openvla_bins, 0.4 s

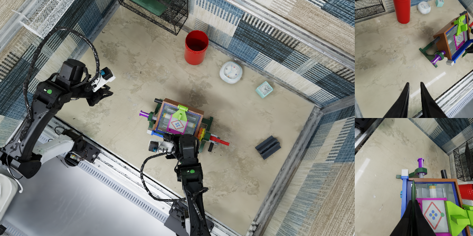R -46 75 1035, -51 -46 73, 30 -89 -35, 7. L -269 -104 982, 57 -5 82, 47 84 -28, 21. Camera 1189, 0 -18 -98

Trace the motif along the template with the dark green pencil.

128 125 137 128 128 128 0 128 128 128 128 128 128 60
